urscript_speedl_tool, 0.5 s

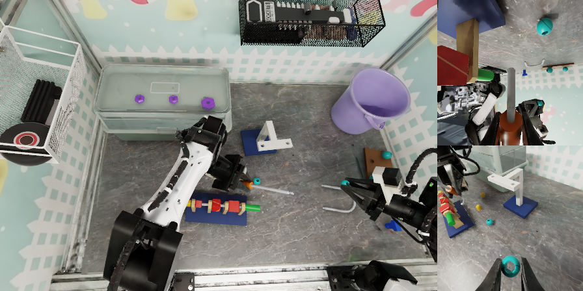R 401 569 140, -71 43 56, 65 8 75, 20. L 122 603 144, 77 58 -28, 39 -9 92, 18. Camera 750, 6 91 40, 100 -7 0

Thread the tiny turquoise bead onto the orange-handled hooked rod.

speedl(in_tool([0.084, -0.114, 0.029, 0.31, 0.23, -0.29]), a=5) # right
rq_move(255) # right
speedl(in_tool([0.000, 0.000, 0.000, 0.00, 0.00, 0.00]), a=5) # left
rq_move(255) # left
